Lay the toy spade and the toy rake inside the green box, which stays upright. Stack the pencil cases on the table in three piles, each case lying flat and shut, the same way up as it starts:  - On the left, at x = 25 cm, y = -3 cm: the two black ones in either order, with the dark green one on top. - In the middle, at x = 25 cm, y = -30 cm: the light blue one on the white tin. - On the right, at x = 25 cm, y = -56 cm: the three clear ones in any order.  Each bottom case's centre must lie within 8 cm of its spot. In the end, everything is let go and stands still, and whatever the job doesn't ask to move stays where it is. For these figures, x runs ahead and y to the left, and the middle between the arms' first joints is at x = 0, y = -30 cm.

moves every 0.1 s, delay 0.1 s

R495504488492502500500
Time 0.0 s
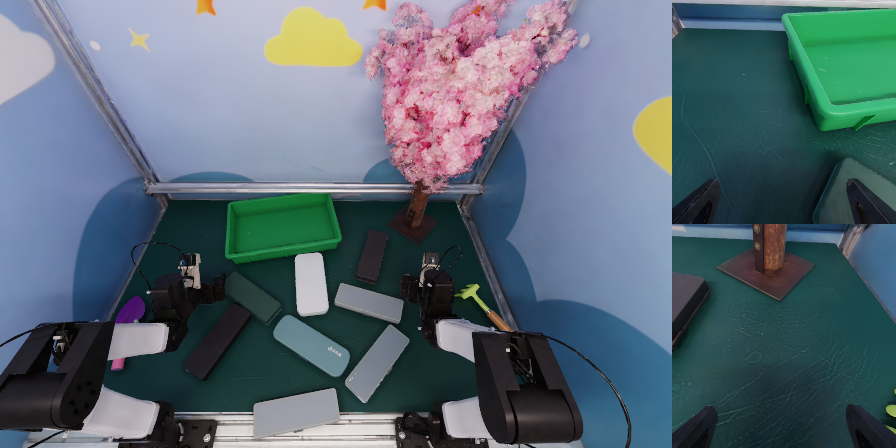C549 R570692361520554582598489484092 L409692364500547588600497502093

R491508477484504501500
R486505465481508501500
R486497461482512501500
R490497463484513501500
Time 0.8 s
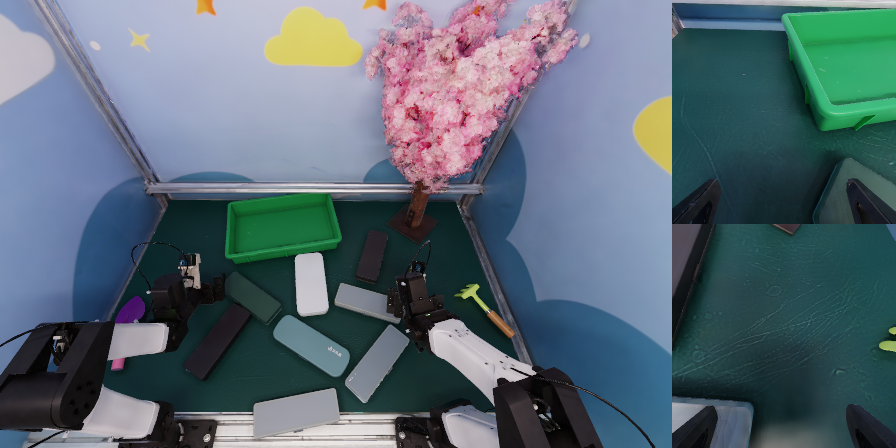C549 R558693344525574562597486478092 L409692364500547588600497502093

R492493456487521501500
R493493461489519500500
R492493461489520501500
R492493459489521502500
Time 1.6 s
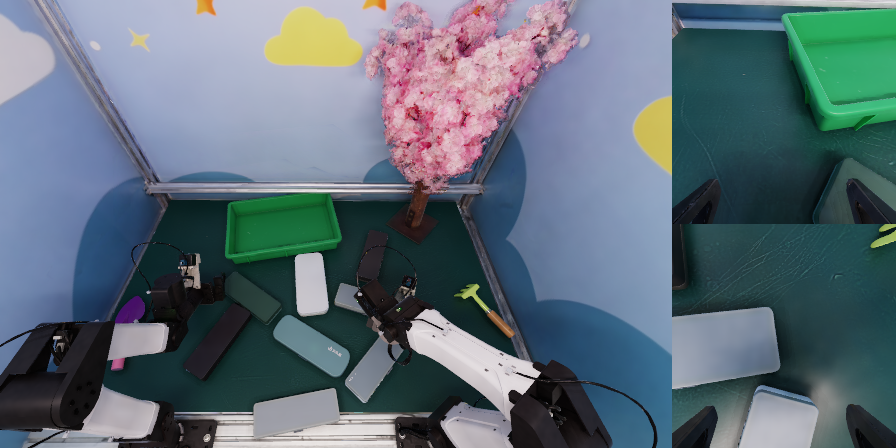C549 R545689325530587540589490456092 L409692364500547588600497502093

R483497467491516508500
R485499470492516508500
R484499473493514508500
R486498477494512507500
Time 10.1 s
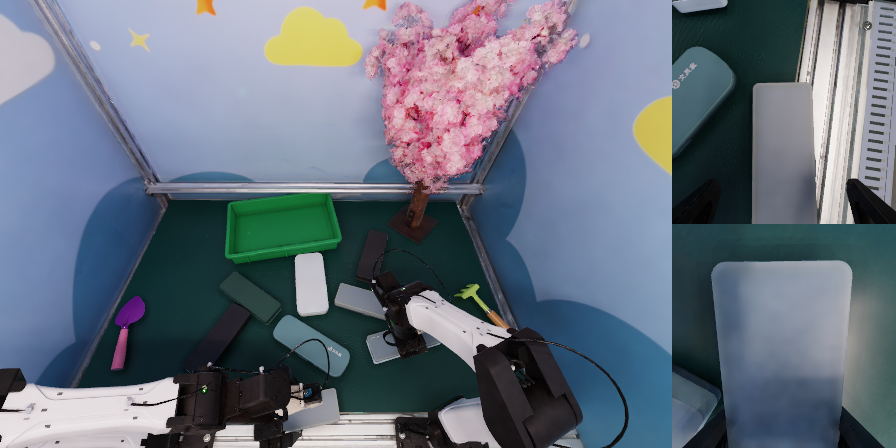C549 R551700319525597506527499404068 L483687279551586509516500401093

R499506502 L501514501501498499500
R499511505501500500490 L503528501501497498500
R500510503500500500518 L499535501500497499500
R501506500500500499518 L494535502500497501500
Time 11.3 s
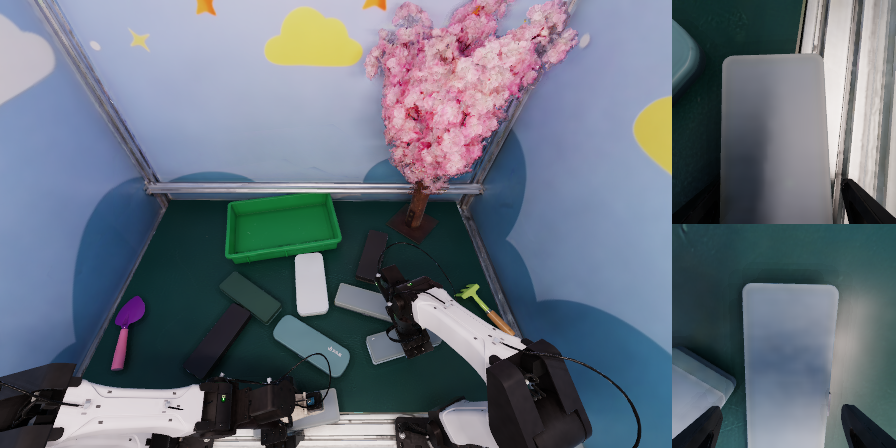C549 R552694320523597509531501405085 L483703278551586508515500401077

R525479509500471501460 L489511502500497504481
R525483512501468501460 L487512501500497505483
R525485514501466501477 L487502502500496505483
R525485516502465501500 L487491503499496505483
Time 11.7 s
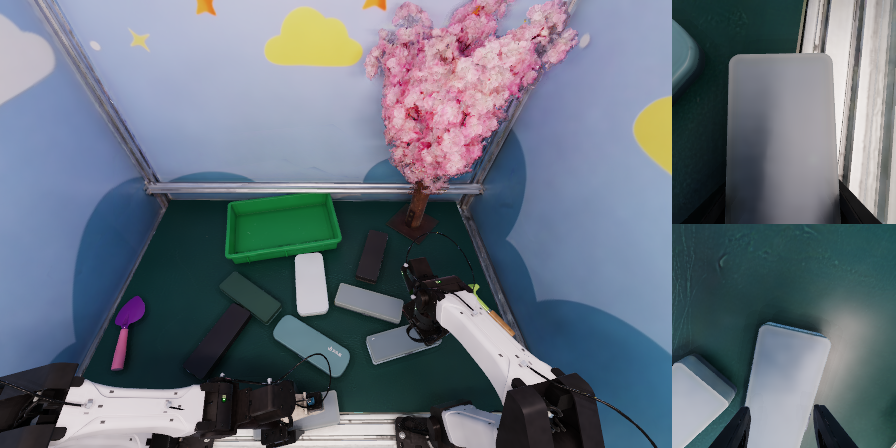C549 R562689322519597512550501413046 L483704278551586508515500401068

R525488517501464501500 L492479508500495505490
R525490517500464500500 L500468514500494503490
R514491516501471500500 L501475513500495502490
R513491517502472500500 L507483517500495503490
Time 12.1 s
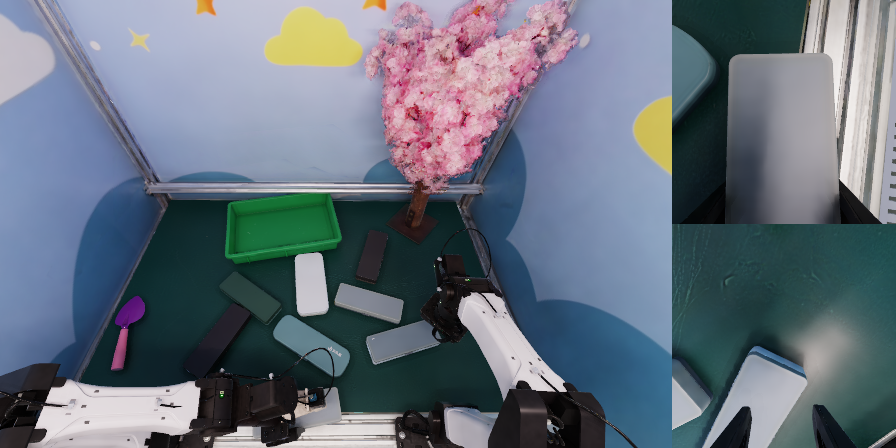C549 R572688323514598512571499429045 L485696279550586509517500401068

R515491517502472501500 L512490518499496504490
R516490517503477501500 L514493517500497504490
R519490518503476500500 L521492518500498502490
R519491518503474500500 L523492519
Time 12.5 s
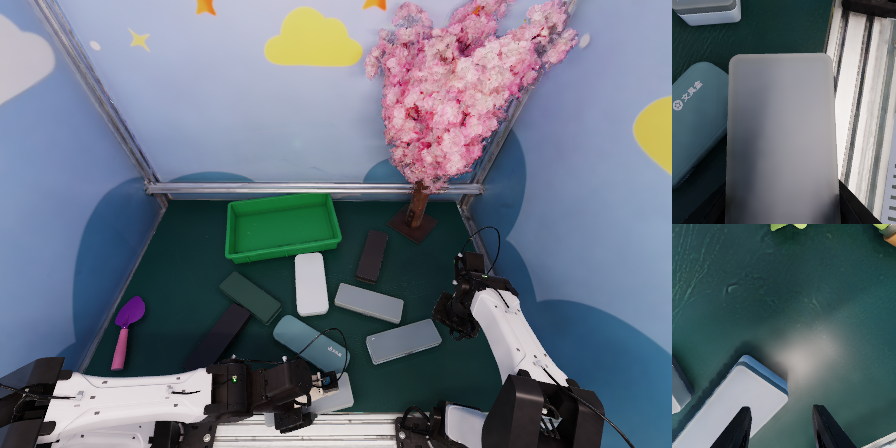C549 R577688324510599512584498445045 L491691284549586511520500402068

R516491517503477500500 L520494518
R518492514502476501500 L522495520
R518492513501473502500 L523497520499498502490
R515492511501477502500 L519499517
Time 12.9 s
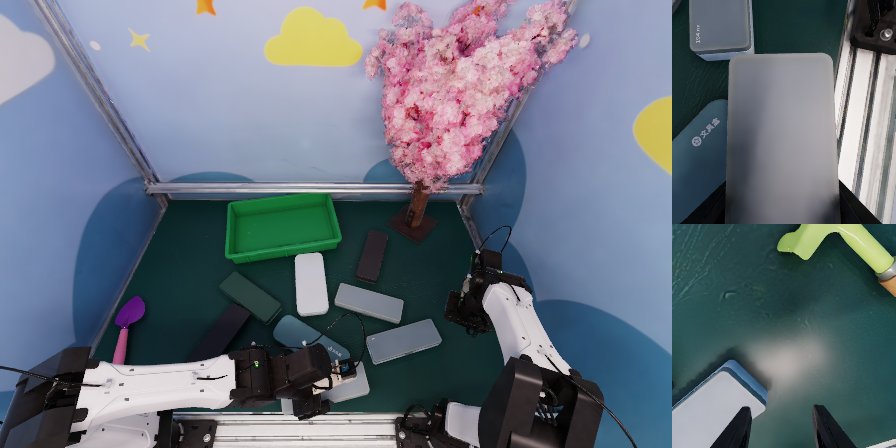C549 R584687326506599512593499462045 L500688290549586511521501402068

R517493511500476501500 L522500519
R518493511500474501500 L523501520
R514493511501478502500 L519501518
R518494511501477502500 L521503520
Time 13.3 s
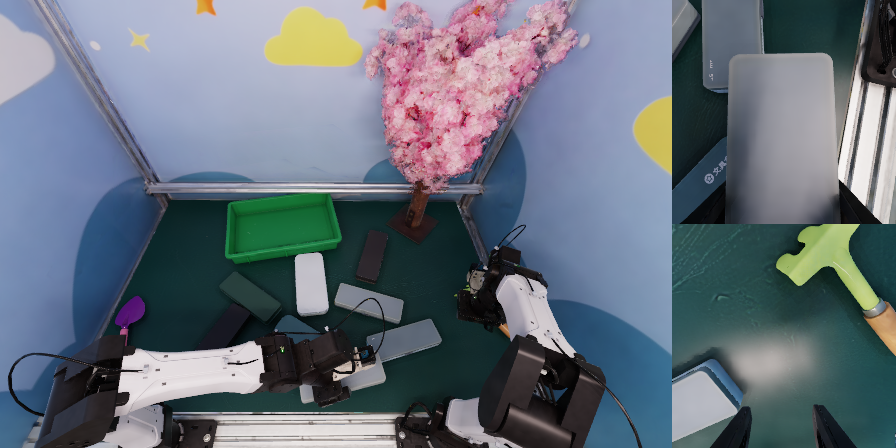C549 R591687328503599510598499480045 L510688295549587511522500402068

R518494511501474502500 L522503521499498503490
R515494511501478502500 L519503518499498503490
R517494511501477501500 L520504520499498503490
R517494511501474502500 L520506520499498504490
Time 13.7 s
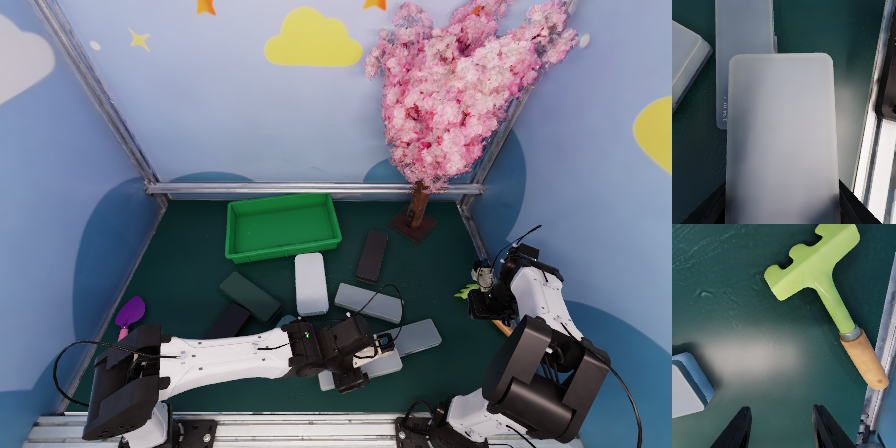C549 R598687330500600509600500499045 L519687301549586512523501403068

R514494511501479502500 L517505518499498503490
R518495511502478501500 L519507520498498503490
R519495512502475501500 L519508521498498504490
R516495512502479501500 L517507519498498503490
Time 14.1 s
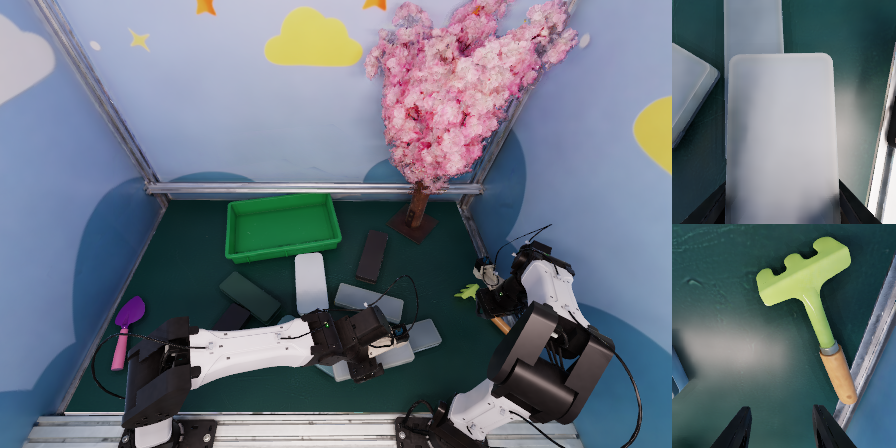C549 R604687332498600507598501518045 L528687306548587512524500403068

R521496515503479496500 L518509520498498504490
R522497517503478491500 L518511520498498505490
R520496516503482491500 L516509517498499504490
R520497514502484490500 L515510516499499503490
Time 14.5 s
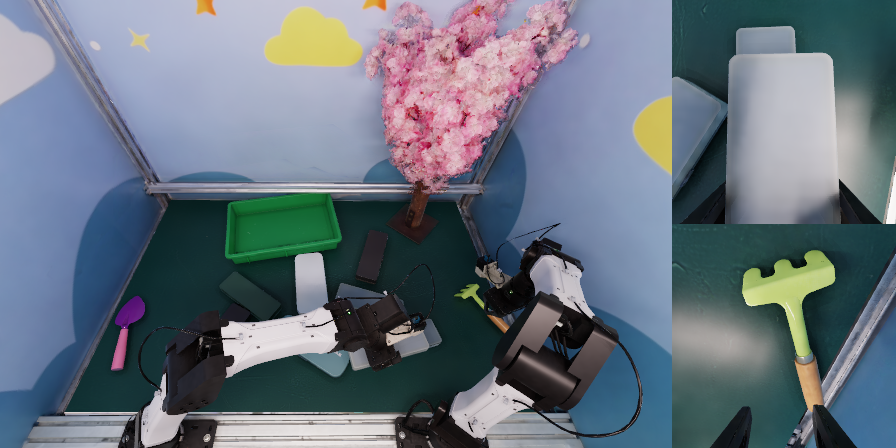C549 R610687334500600507593498536045 L539688312549587513524500403068

R517498511501485491500 L511510513499499503490
R515499509500486491500 L515508514
R513499509500488492500 L513509513499499501490
R511498509500490493500 L507509511
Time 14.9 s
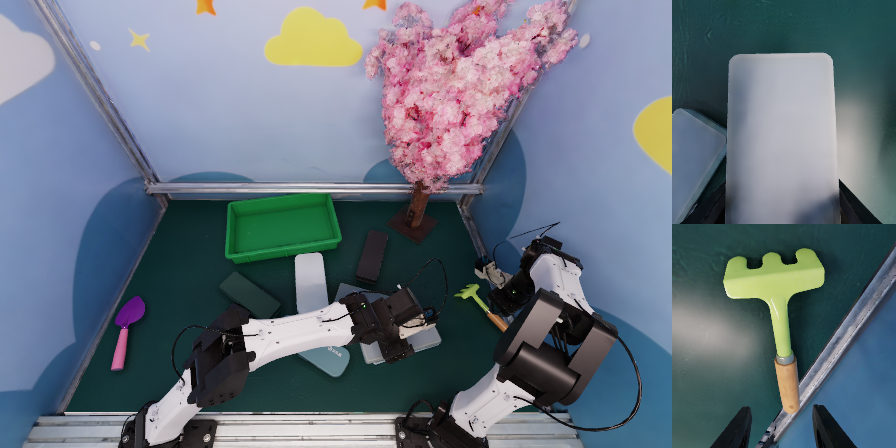C549 R614688335506600506588492548045 L546689316549586513524501403068

R510499508500491494500 L503513509499498502490
R509501507500492495500 L501514508
R508501506500493495500 L501515507
R507502506500493496500 L502514507499499501490
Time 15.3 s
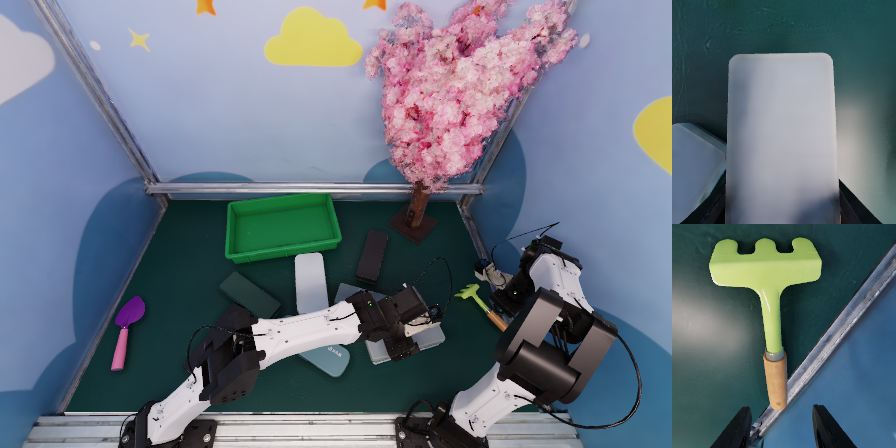C549 R616688335511599505584488554045 L549690317549586513524500403068

R506503505499493496500 L502513507
R505505504499493497500 L503512507
R504505503499494498500 L503510507
R502504503499496499500 L502508507
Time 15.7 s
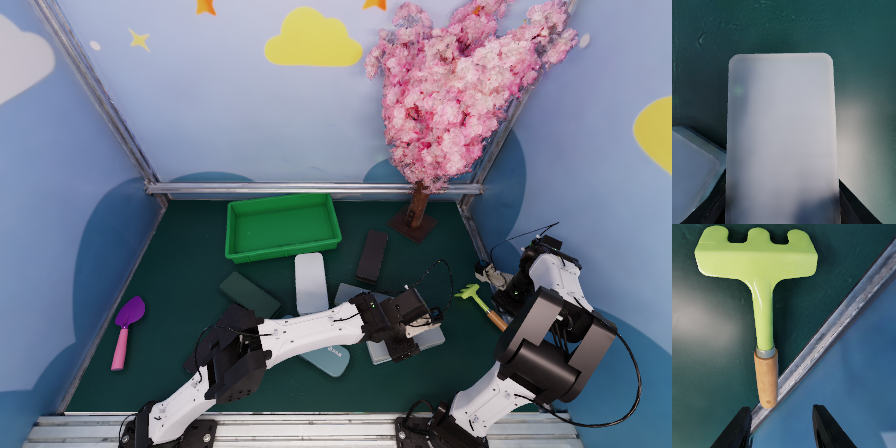C549 R618688336514599505581486558045 L550693317549586512524500403068

R501503503500497499500 L500506506
R500503503 L500504506
R500502503 L500504506
R499502503 L500504505
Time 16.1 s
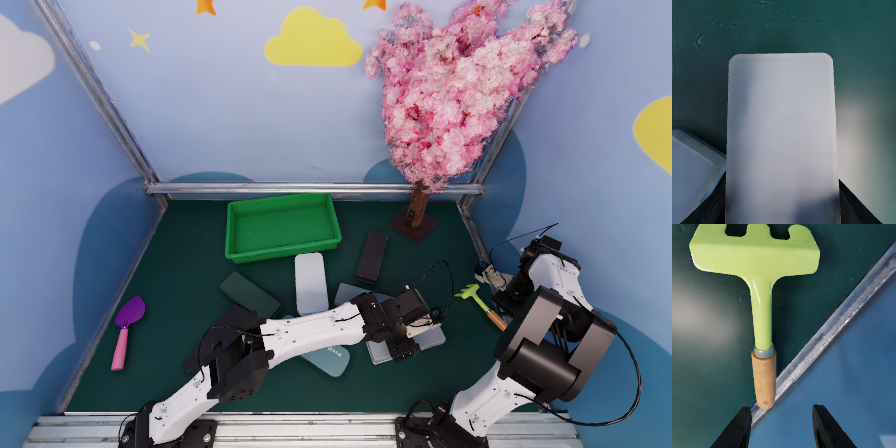C549 R619689336515599504579486559045 L550694318549586512524500403068

R500501503 L499503504
R499501502 L499502502
R499501502
R499501501
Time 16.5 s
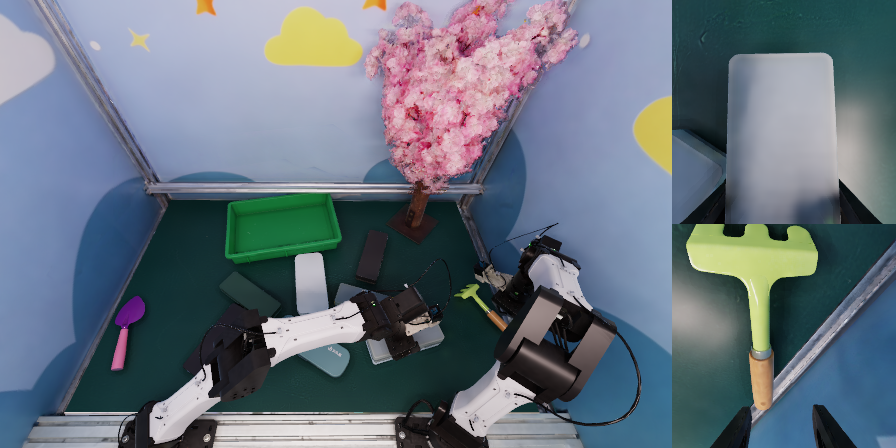C549 R619689336515599505579485560045 L550695319549586513525500403068

hold
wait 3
R500504497502502501500 L501511494500502501490
R502509492504505502500 L503522488500504501490
R502517493503505502500 L501523488500504502525
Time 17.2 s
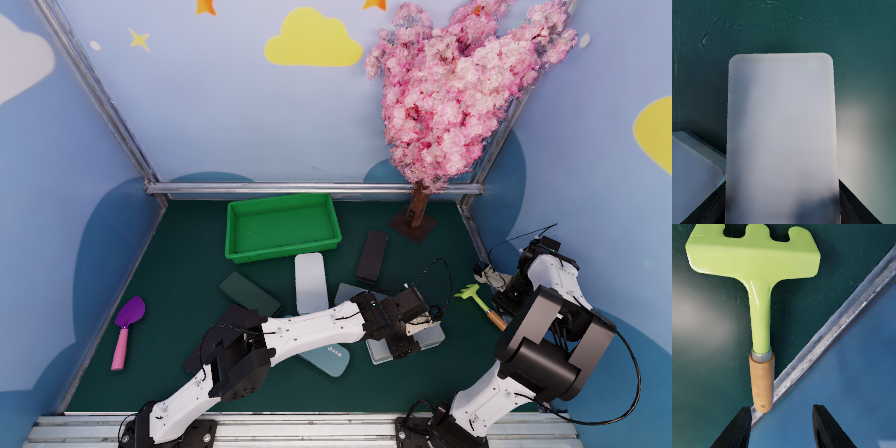C549 R619691336514599505579486560045 L551695319550586513525500403068

R503519496503504502500 L498520490499503503525
R505516502503503500500 L498505491499502503519
R504517503503502500500 L497494492499502503500
R504516502502502500500 L495483491499502504500
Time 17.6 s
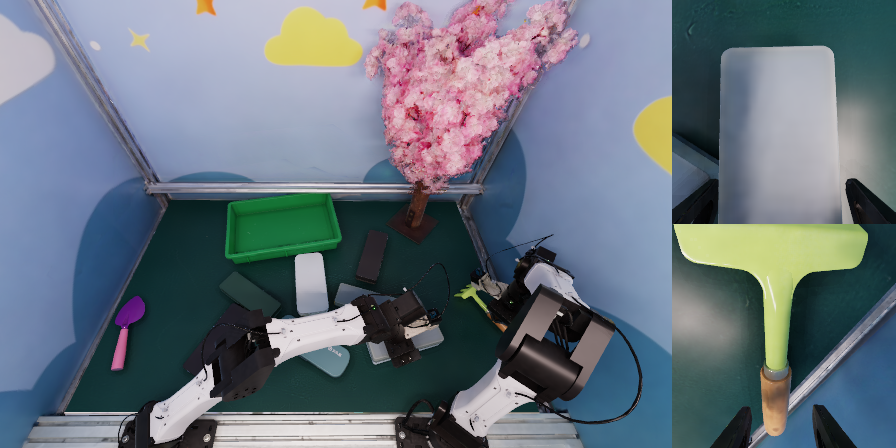C549 R618697334512599505580487559045 L550699318549587512524500403091

R503515500 L493473490499502504500
R503511501502502500490 L494464492499501502500
R503509500501502500490 L494458494500501501500
R503506500501502500494 L495454496501501500500
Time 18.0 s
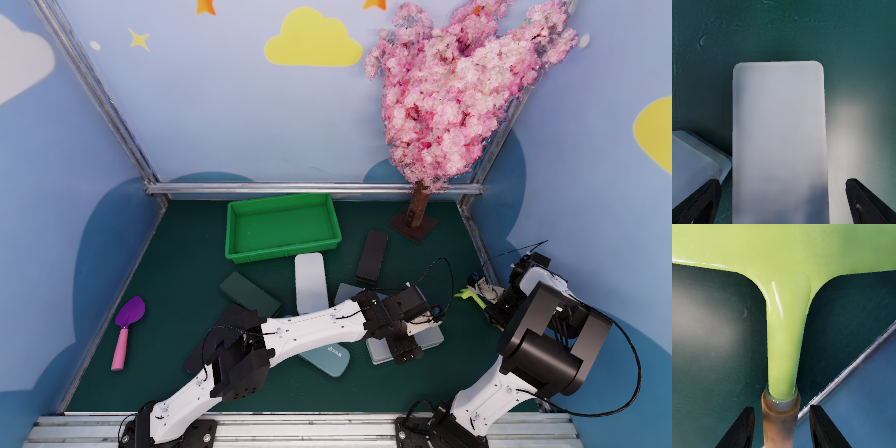C549 R618702334512599505580488559038 L550692318548587511524500403091

R502504499501502501464 L480462499501497499500
R501502498501502501465 L464476500501493500500
R501501498500502501478 L454487500500491501500
R500501497500502501478 L456484505501489499500
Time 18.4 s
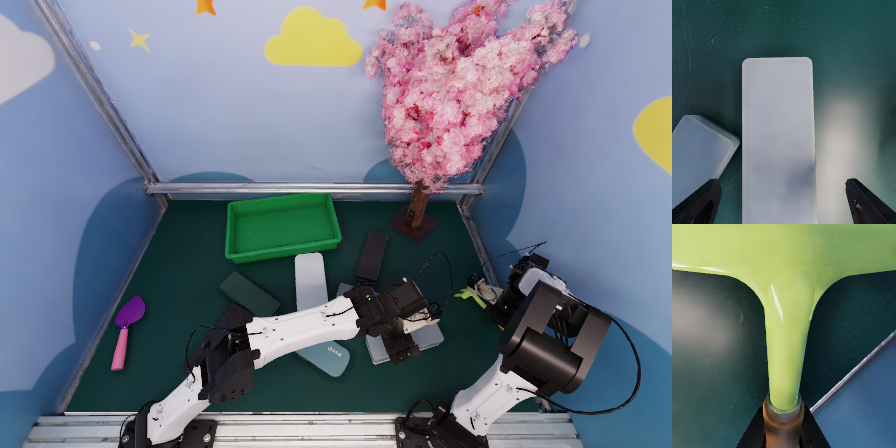C549 R618703334512599505580487559023 L544687316546588511525499403091

R499501496499502502478 L460481509502488498500
R499501494499502502490 L458483507502488499500
R499501494499502502490 L466484504502490499500
R495493494498502502490 L464486503502490500500
